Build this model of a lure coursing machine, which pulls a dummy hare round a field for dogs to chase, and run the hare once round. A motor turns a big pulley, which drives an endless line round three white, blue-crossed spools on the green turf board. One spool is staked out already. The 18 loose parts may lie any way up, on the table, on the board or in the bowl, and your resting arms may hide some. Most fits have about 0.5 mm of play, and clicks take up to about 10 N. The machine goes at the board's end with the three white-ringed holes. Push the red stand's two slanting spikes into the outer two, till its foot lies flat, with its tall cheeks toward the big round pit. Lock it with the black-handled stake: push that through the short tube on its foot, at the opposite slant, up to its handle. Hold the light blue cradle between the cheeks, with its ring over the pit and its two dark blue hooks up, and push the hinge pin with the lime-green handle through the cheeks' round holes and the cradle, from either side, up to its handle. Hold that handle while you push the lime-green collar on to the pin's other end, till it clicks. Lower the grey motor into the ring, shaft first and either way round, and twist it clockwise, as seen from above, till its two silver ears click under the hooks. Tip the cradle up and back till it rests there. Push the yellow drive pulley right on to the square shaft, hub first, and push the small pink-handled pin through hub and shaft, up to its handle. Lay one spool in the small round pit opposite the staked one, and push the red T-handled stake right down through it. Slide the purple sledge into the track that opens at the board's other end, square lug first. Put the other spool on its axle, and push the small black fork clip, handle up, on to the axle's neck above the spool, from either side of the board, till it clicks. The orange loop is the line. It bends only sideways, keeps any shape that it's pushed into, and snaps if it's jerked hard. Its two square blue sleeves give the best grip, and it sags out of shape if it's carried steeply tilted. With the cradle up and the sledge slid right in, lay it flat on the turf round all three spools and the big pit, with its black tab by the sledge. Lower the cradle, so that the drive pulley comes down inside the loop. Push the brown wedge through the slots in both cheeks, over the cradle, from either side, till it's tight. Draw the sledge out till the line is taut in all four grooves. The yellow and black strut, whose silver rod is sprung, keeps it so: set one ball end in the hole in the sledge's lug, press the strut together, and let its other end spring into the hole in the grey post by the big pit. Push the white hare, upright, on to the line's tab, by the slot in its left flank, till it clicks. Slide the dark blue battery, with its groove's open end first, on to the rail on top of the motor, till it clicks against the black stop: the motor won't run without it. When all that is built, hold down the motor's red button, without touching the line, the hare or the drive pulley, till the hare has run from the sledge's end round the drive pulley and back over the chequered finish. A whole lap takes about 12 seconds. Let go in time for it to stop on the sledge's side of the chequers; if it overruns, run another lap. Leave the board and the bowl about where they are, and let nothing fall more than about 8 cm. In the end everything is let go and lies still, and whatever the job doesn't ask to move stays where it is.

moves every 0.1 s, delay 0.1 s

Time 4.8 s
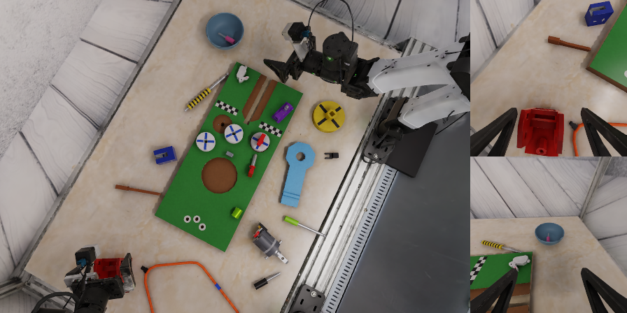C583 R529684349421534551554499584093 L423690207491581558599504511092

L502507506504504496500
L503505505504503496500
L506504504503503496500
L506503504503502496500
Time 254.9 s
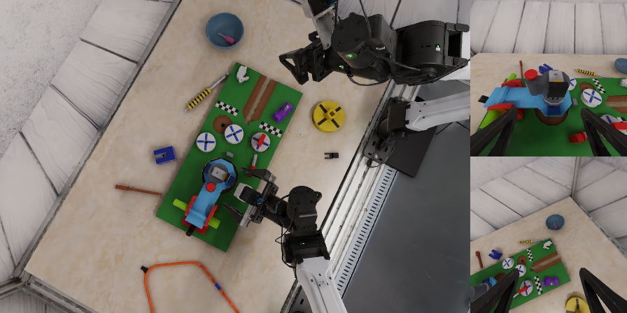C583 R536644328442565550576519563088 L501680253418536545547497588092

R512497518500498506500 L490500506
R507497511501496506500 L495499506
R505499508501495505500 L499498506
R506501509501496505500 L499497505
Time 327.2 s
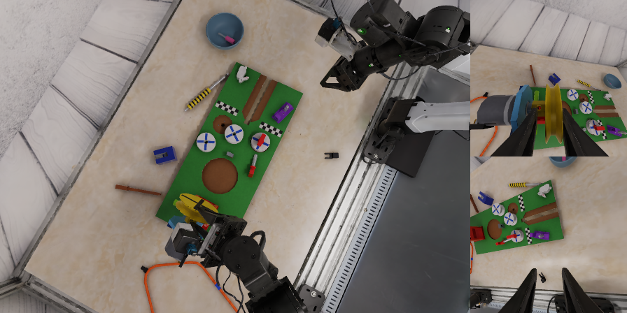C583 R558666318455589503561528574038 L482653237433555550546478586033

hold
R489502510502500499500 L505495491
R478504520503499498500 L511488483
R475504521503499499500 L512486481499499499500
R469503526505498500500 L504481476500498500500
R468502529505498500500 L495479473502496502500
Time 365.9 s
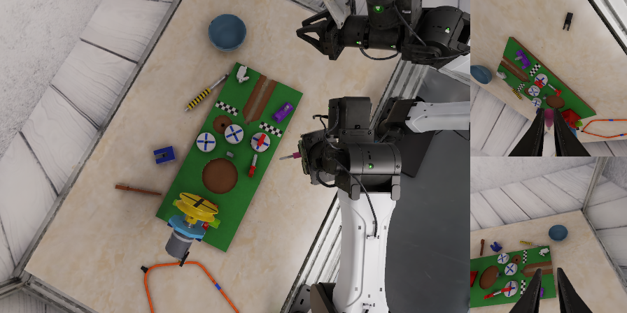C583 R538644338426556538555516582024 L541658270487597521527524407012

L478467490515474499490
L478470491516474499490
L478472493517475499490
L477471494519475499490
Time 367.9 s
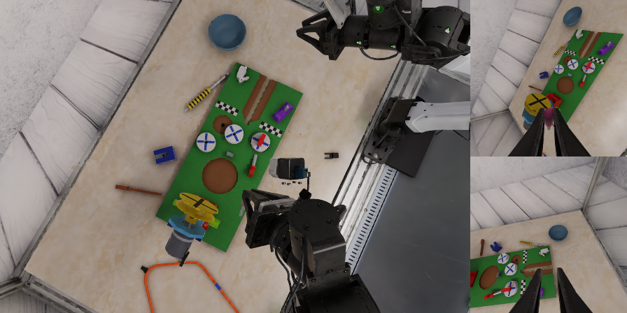C583 R538644338426556538555516582024 L508632248453570554587548513012

L473481498529479499490
L473482497529480499490
L473482497530480499490
L472482496531480499490
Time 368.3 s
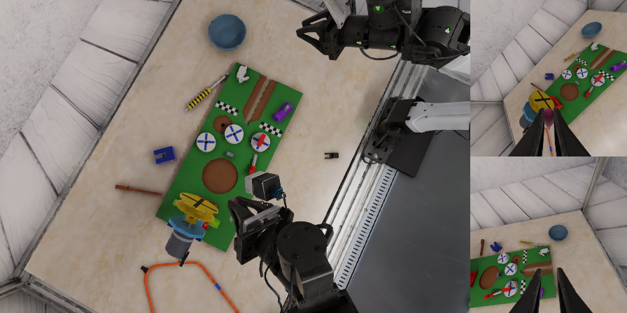C583 R538644338426556538555516582024 L501631244444561557583540538012

L473482496531481500490
L473482496532482500490
L473482495532482500490
L473482494532482500490
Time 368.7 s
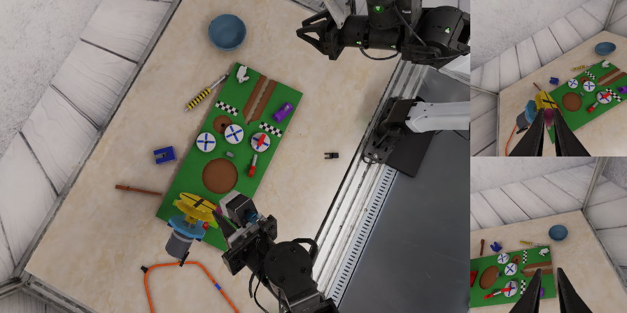C583 R538644338426556538555516582024 L494632241436551557575527560012

L473482493533483501490
L473483492533483502490
L474484491534484502490
L474483491535484503490
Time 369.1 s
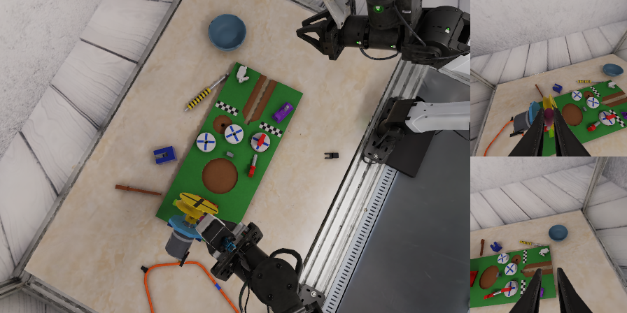C583 R538644338426556538555516582024 L487633237428540556564510576012

L474485491535485503490
L474487490534485504490
L480494493529488504490
L487498496523491505490
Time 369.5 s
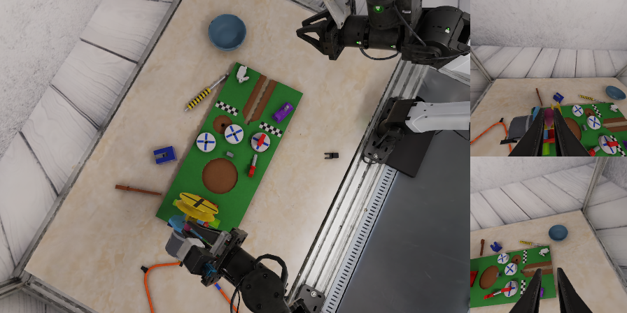C583 R538644338426556538555516582024 L480636233421530553554493584012

L492499498519494505490
L493497499516495505490
L494492499513496505490
L495492500511496505490
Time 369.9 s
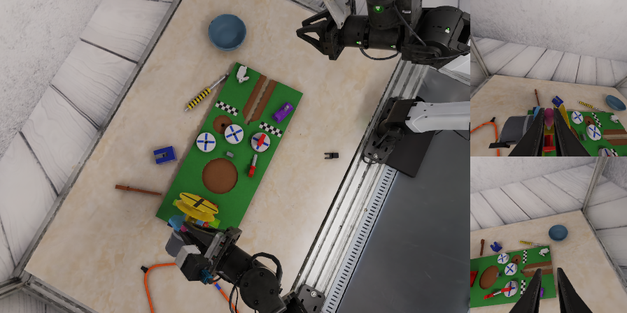C583 R538644338426556538555516582024 L478641232417524551548482586012

L497495500509497504490
L498500500507498503490
L499503501506498502490
L499503502505498503490
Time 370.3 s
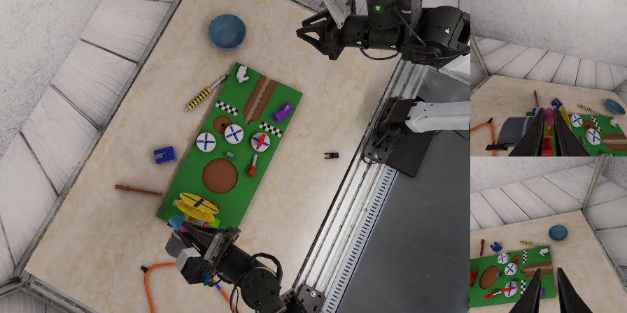C583 R538644338426556538555516582024 L477642232417521551547479586012

L499503502505498503490
L499502503505499503490
L499499502505499503490
L499496502505499503490
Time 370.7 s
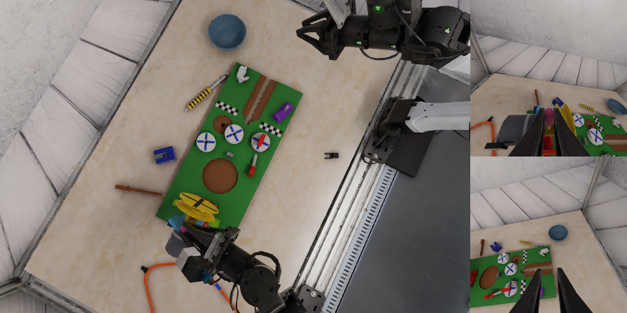C583 R538644338426556538555516582024 L477644232416522550546479586012

L499496503505499503490
L500496502505499502490
L500496502505499502490
L499496501504499502490
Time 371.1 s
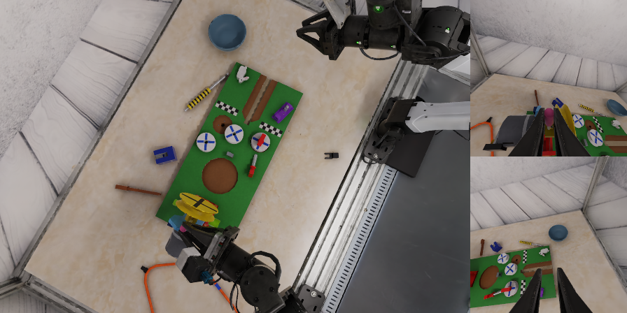C583 R538644338426556538555516582024 L477644232416521550546478586012

L499495502504499502490
L500496502503500502490
L501497502
L501498501
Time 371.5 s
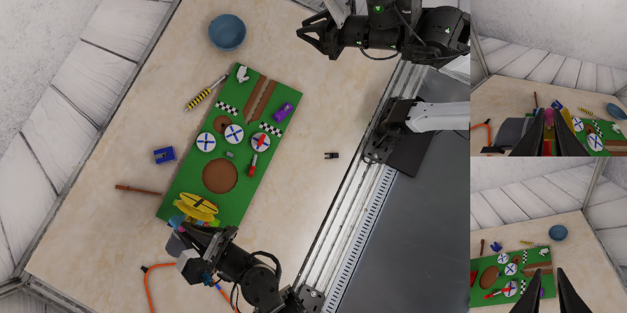C583 R538644338426556538555516582024 L476643232415518549545476586012

L501498501
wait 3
L501501501498500499490
L501502501497500498490
L500502502496499498490
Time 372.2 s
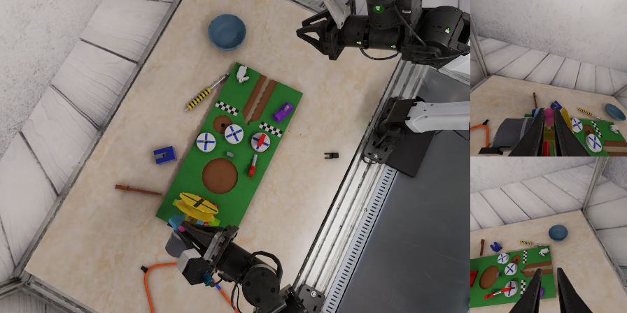C583 R538644338426556538555516582024 L477643232415517550545476586012

L499501502496499498490
L499498503497499498490
L499497503497499498490
L498497503
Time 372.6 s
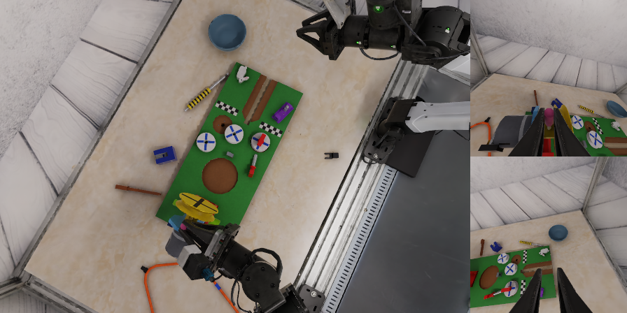C583 R538644338426556538555516582024 L477644233415520549545478587012

L498497502
L498498500
L499497500
L499496500
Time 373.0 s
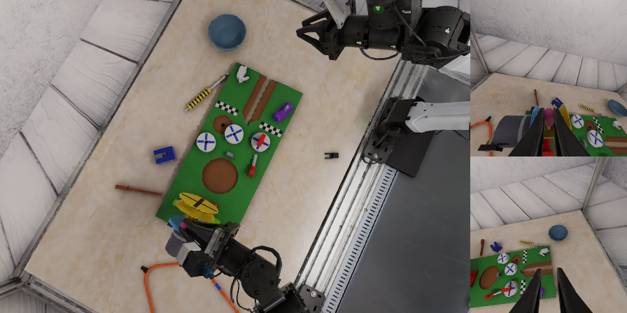C583 R538644338426556538555516582024 L477645234415522549545479587012

L499496500
L499497500
L499498500
hold
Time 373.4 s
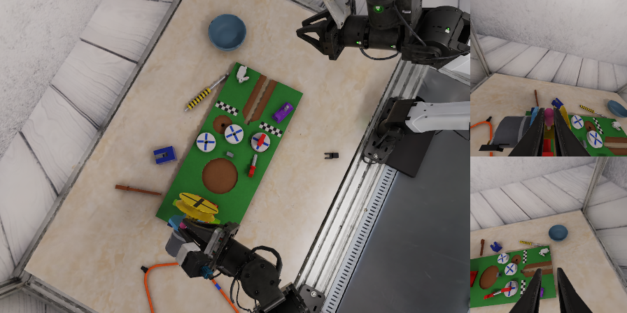C583 R538644338426556538555516582024 L477644234415522548544479587012

L499502501
L500502501
L500504501
L501504501
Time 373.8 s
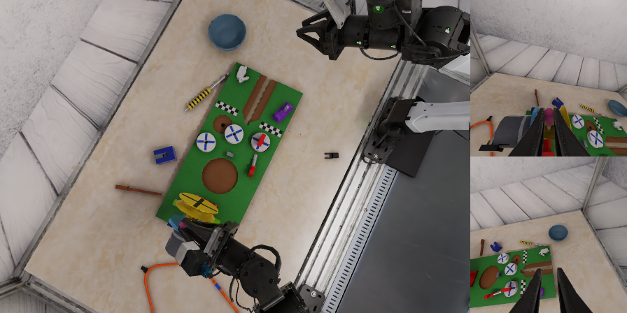C583 R538644338426556538555516582024 L477644234415523548544479587012

L501505501
L501507501
L501508500
L501509501
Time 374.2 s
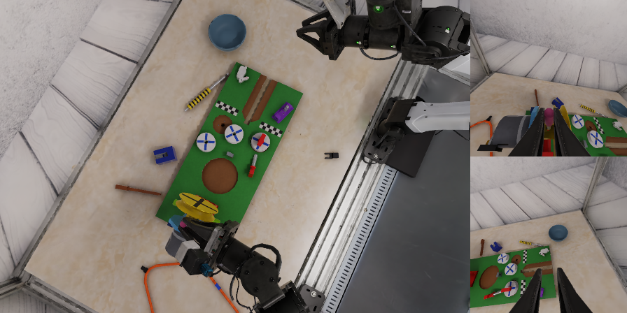C583 R538644338426556538555516582024 L477644234415522548544479587012

L502512501
L502513501
L502513501
L502511501
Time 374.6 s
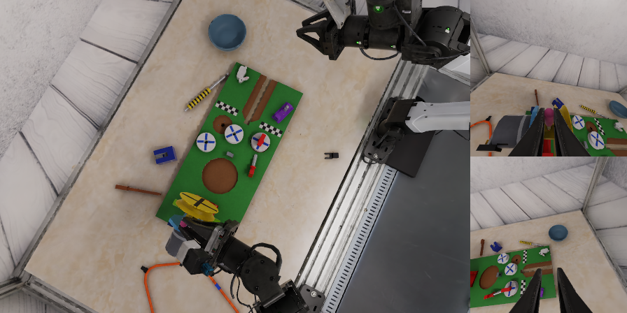C583 R538644338426556538555516582024 L477645234415522547543479588012

L502508501
L502506500
L501506500
L501506500
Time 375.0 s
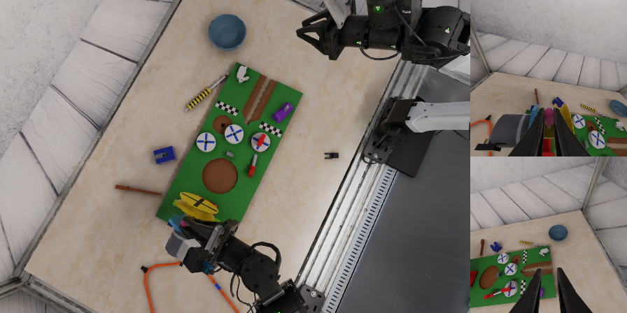C583 R538644338426556538555516582024 L477647234415522547543479588012

L501505500
L501503501
hold
hold
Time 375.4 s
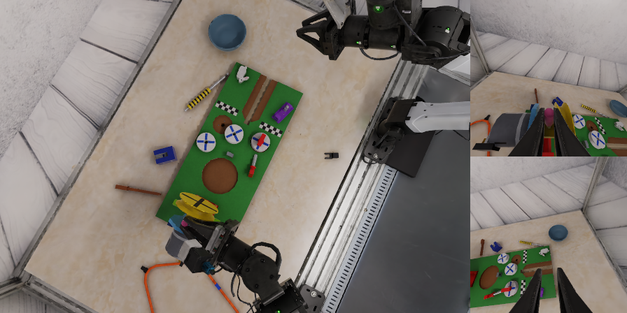C583 R538644338426556538555516582024 L477648234415522548544479587012

hold
L501500501
hold
L500500500500500499514
L500500500500500499509
L500500500500500499507
hold
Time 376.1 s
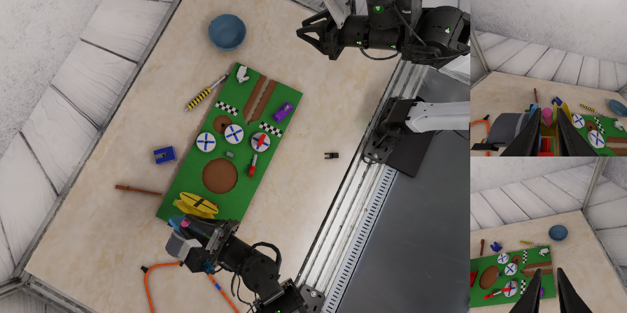C583 R538644338426556538555516582024 L477648234415522548544478587021

hold
hold
hold
L500498500
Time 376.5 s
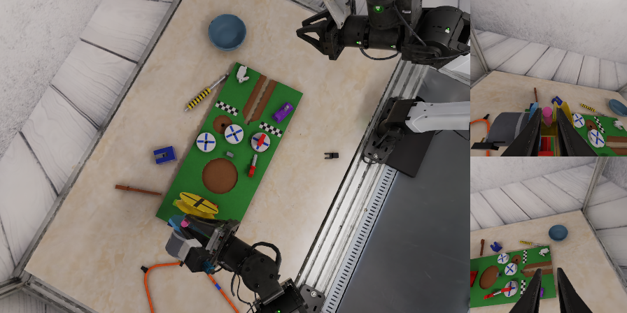C583 R538644338426556538555516582024 L477648234415522548544478587021

hold
L500498500
L500498500
hold
L500498500
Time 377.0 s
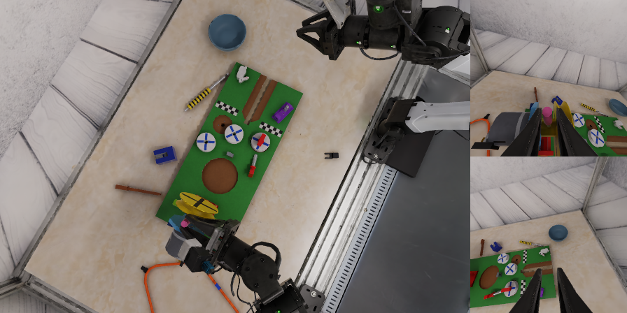C583 R538644338426556538555516582024 L477648234415523548544478587021

L500498500
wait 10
L500500499498501498500
L501502498496501496500
L501498497493503491500
